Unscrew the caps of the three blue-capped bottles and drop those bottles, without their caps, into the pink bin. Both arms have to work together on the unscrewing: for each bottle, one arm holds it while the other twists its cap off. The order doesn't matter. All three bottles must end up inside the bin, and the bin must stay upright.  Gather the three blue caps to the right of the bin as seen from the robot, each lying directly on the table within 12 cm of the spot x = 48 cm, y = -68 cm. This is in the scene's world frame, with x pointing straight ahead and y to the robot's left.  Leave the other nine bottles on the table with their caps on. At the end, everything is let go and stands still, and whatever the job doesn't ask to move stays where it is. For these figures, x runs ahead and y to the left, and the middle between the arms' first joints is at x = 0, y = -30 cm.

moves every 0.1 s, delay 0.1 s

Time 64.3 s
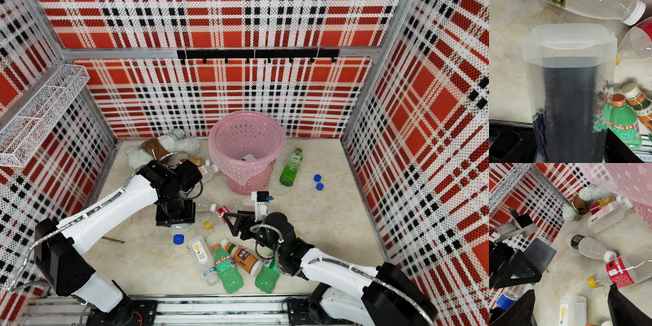C550 R486676342421521557552573545071 L449679338497600501596503528059

R451478490501485522500 L490488529509432506490
R457474492501486521500 L490489528509433506490
R469474491502489518500 L489491522508446506490
R478479492502491514500 L489492517506457506490
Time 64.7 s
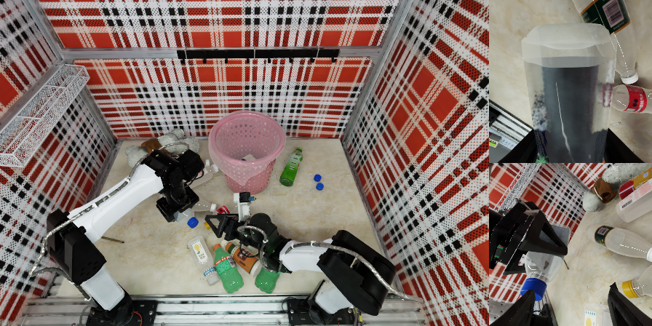C550 R471675341412510546534581547071 L449676346493600504562501579059

R488485492502494509500 L489494510504473506490
R494490493502496506500 L490495507503484505490
R497493494501497504500 L490496504502491505490
R497495494501497503500 L491497504501495505490
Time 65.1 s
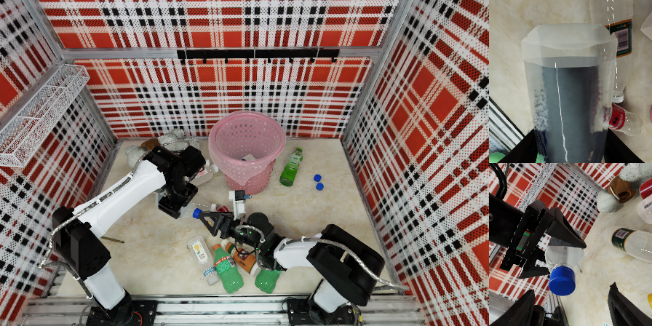C550 R469671341410504543527583549071 L448676347491600505544499590059

R497498494501497502500 L491496504501496505490
R497498495501497502500 L491496504501497505490
R498499496 L493497504501498504490
R499501497 L495499502
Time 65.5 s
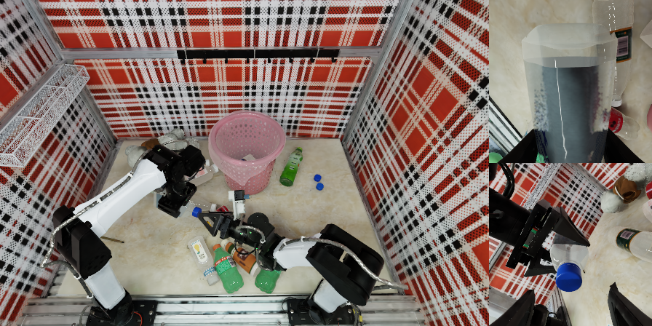C550 R468671340409502542524583550072 L447675348489599505541500591059

R500501498 L497500501
R500502499
R501503499
R501503500
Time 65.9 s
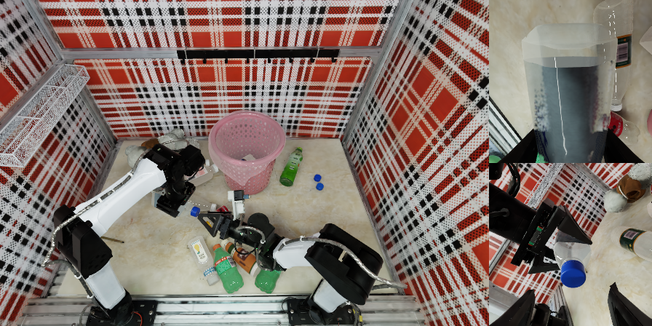C550 R468670339409501541523583551072 L446675348487599505541501591059

R501503500
R501503500
R501503500
R501503500
R501503500
R501503500
R501503500
R500502500
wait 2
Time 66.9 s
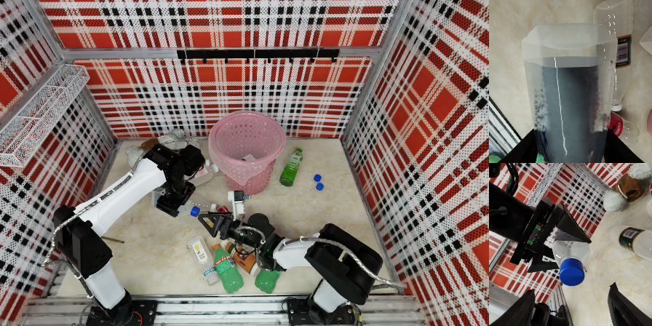C550 R468670339409501541523583550072 L446675348487599505541501591059

hold
R494500503
R488500506
R481498510
R476492513
R480490511
